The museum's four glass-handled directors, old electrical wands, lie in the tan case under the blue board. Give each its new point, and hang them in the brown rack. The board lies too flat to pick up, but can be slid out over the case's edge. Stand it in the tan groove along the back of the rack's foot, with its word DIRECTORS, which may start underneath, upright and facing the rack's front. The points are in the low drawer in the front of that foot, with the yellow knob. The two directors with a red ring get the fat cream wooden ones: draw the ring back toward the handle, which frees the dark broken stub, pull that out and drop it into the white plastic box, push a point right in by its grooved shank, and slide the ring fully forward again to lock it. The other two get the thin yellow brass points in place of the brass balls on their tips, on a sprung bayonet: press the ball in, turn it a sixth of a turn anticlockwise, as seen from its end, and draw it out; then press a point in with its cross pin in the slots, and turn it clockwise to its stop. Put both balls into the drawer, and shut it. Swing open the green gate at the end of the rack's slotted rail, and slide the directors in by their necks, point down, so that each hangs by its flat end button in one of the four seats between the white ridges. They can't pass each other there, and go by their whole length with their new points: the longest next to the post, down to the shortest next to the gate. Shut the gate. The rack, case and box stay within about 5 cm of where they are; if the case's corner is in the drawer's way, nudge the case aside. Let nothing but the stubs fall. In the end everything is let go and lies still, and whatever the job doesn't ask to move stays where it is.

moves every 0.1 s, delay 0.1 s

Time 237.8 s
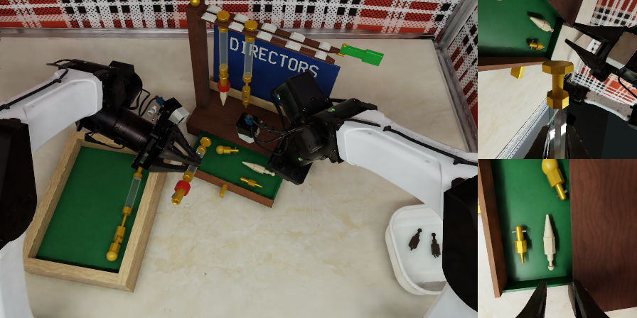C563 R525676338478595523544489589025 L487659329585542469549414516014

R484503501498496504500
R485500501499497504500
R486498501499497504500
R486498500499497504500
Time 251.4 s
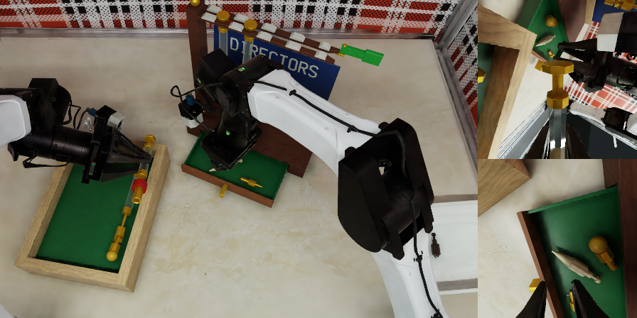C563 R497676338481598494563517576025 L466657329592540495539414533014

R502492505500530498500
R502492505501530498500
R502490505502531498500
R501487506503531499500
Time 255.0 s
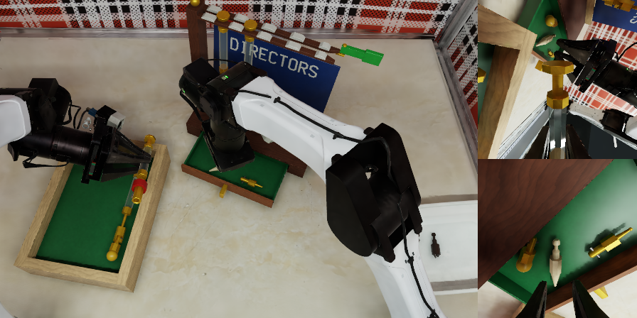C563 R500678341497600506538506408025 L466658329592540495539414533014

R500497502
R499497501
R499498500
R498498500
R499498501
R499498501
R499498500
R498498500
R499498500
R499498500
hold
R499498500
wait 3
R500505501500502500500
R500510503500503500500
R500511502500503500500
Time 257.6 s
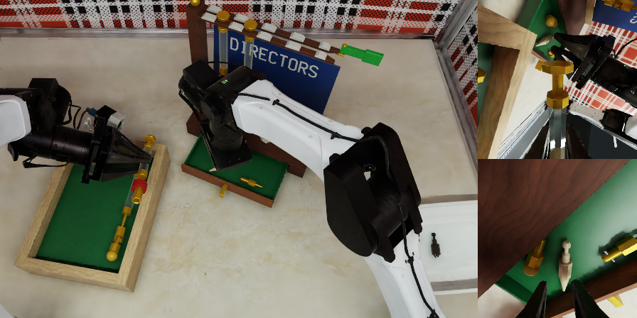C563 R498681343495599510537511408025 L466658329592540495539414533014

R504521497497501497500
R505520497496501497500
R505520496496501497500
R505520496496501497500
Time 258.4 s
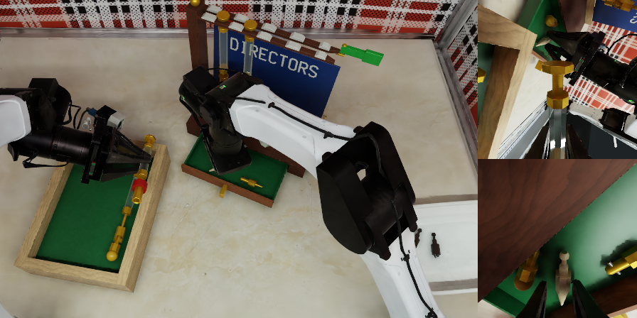C563 R499686342497600507537507407025 L466658329592540495539414533014

hold
R499498501
R499498501
R499498501
R499498501
R499498501
R499498501
R499498501
R499498501
R500498501
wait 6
R499498500501500500495
R499499500500500500495
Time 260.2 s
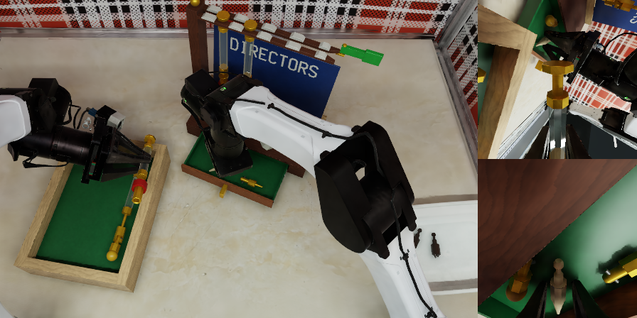C563 R500686342497600506536507407022 L466658329592540495539414533014

R499499500500500500492
R499499500500500500492
R500500499500500500493
R501501499500500499494
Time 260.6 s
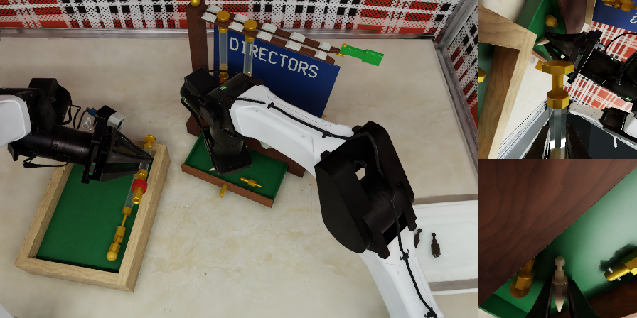C563 R499686342497600507536507407014 L466658329592540495539414533014

R501501499500500499495
R501501499500500499495
R501501499500500499506
hold
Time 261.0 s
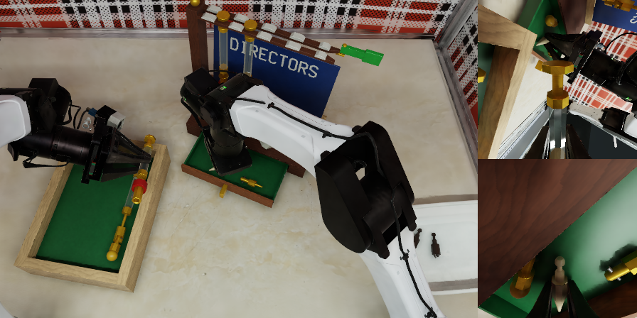C563 R499686342497600507536507407014 L466658329592540495539414533014

hold
hold
R501490499
R502479499
R499465497500499501500
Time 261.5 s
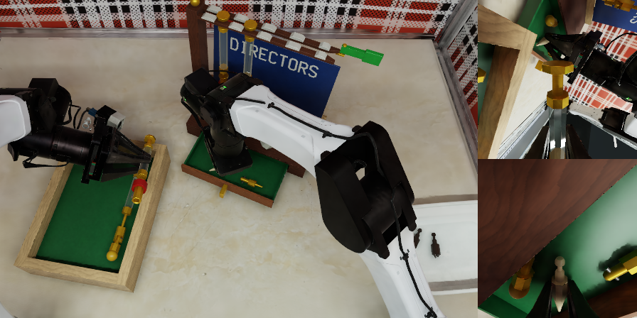C563 R500684342498600506536506407014 L466658329592540495539414533014

R498455494501498502500
R498461492501497502500
R494463480501493505500
R488465469502489509500
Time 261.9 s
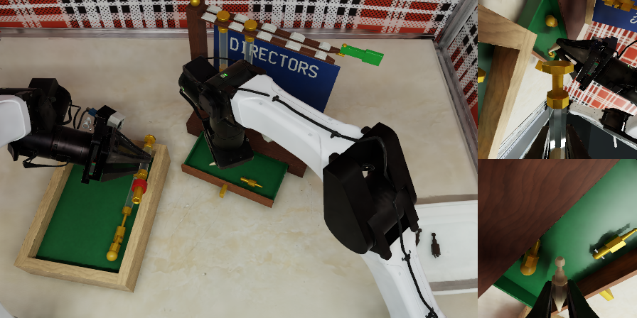C563 R500678342498600506536506407014 L466658329592540495539414533014

R483468463502486510500
R478469461503484513500
R474471464504483515500
R477475464504483514500
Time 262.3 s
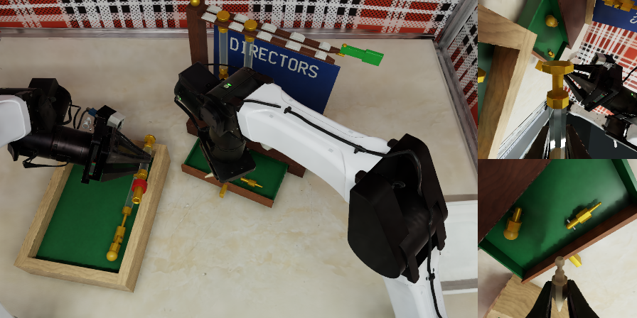C563 R497669328490599505546510412014 L466658329592540495539414533014

R476474465504482515500
R474473464505482516500
R475473465504483515500
R475473464504483515500 L515501498501506500490
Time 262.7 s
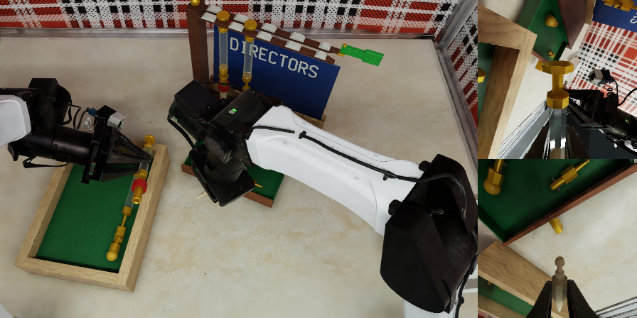C563 R493665318481598504556515419014 L466658329592540495539414533014

R475473464504482516500 L529503496501511500490
R477474463504482515500 L540504495502515500490
R477474462504482516500 L543508497501516500490
R476472461504482516500 L541511498500516501490
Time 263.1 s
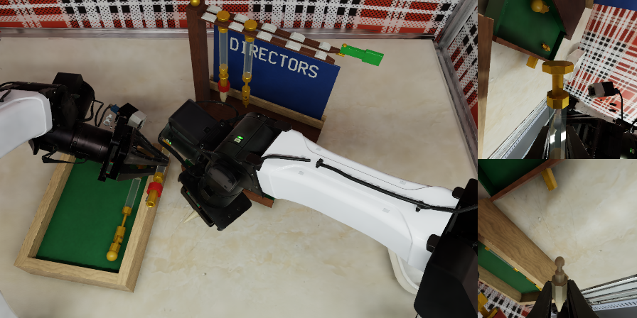C563 R488659306470595502566522428014 L476657327590540485543413526014

R476473462504483516500 L538511498500515501490
R476473463504483516500 L539510497500515501490
R478474464503483515500 L538510496500515501490
R480476467503484515500 L536511496499515502490
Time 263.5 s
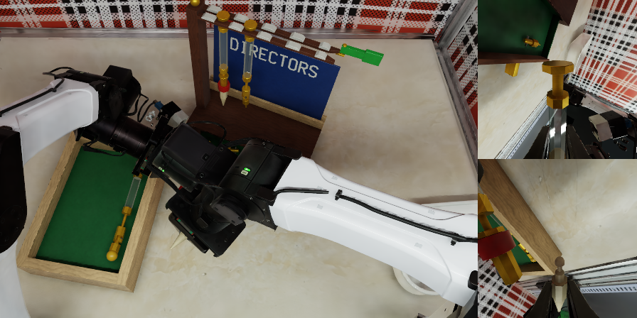C563 R483653293459591499573532440014 L492659326586540468546413514014

R483480475503487512500 L524511497499511502490
R490486490503490511500 L510510497498506502490
R495490503503491510500 L499508498497502502490
R500494510502493508500 L497507501497500502490
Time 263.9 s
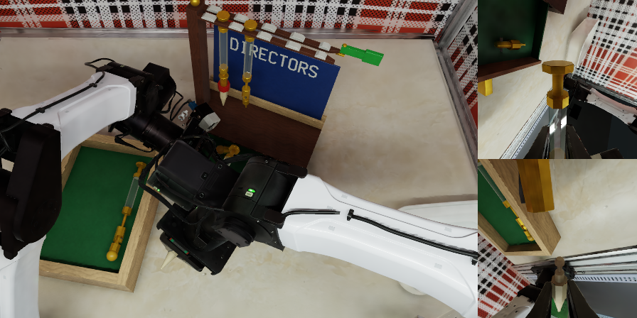C563 R481651288454589495576536447014 L499660324582541460548412509014

R501494513502494508500 L497507503498500502490
R499493511503495507500 L497507503
R498494508503495507500 L497507503
R497494506502495506500 L498507503
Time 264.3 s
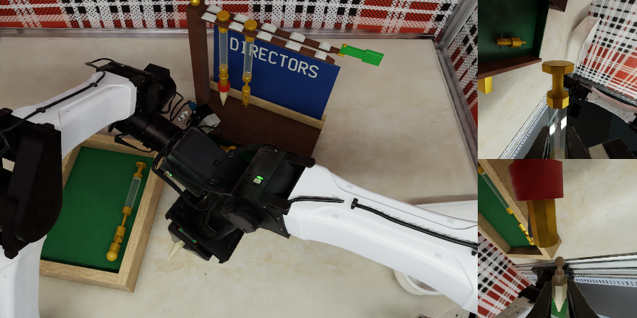C563 R483652292453588495576538448014 L499660324582541459548413509014

R498495507502496506500 L498505502
R498495507502496506500 L498502502
R498496506502496505500 L498500502
R498497506502496505500
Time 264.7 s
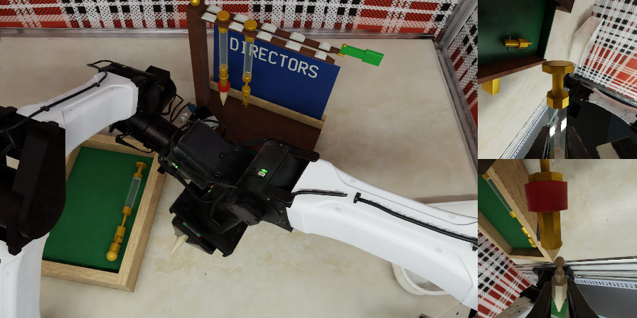C563 R484652294452588495576538448014 L498662325581541459549414510014

R497497505502496505500
R496497503501496505500
R495497501501496505500
R494497500501496504500
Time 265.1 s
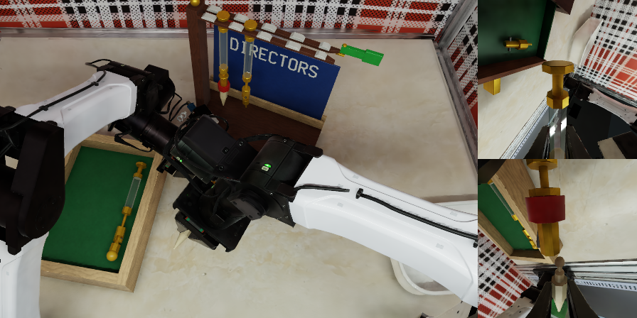C563 R484652296452587495576539448014 L498661325581541459549413510014

R494497500501496504500
R494497500501497504500
R495498501501497504500
R496498501501498503500
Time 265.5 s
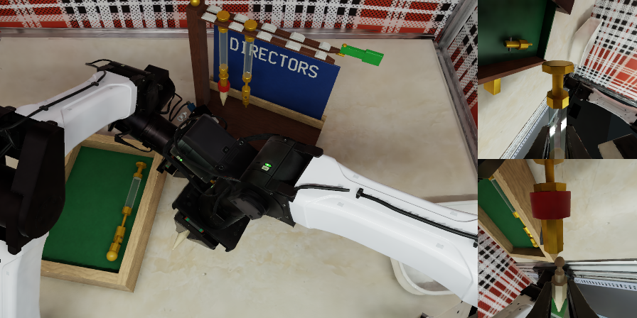C563 R483651295450586494576541450014 L498661325581541459549413510014

hold
hold
hold
hold
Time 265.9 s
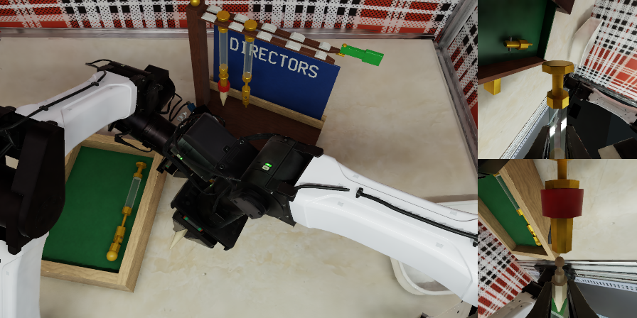C563 R483651296448585494576543451014 L498661325581541459549413510014

hold
R503502502
R504503504499499501500
R505503506
R504502506499498502500
R501500503499498502500
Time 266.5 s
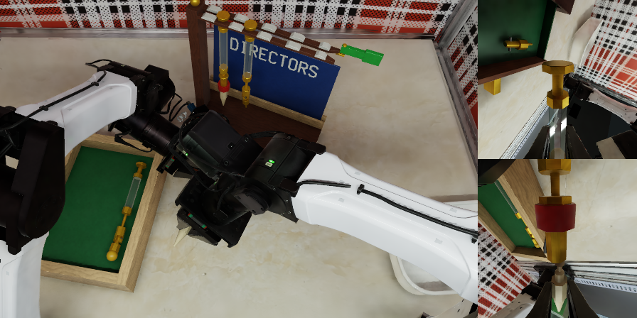C563 R484652298448585493576543451014 L498661325581541459549413510014

hold
hold
hold
hold
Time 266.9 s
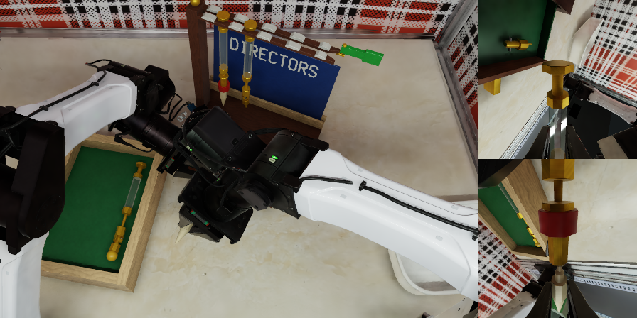C563 R484652298447584492576543452014 L498661325581541459549413510014

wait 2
R501502503
R501503505501501499500
R503504508
R504505510
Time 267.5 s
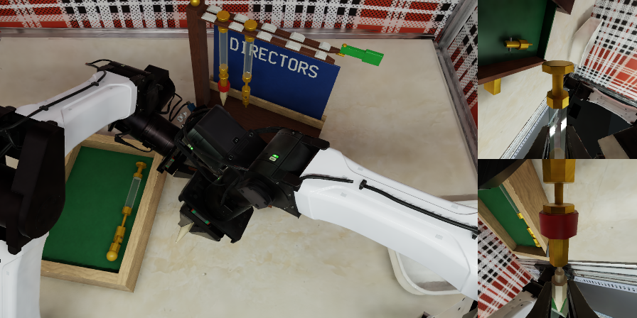C563 R484652298447584492576544452014 L498661325581541459549413510014

R505506512
R505506512
R503504508
R503503507
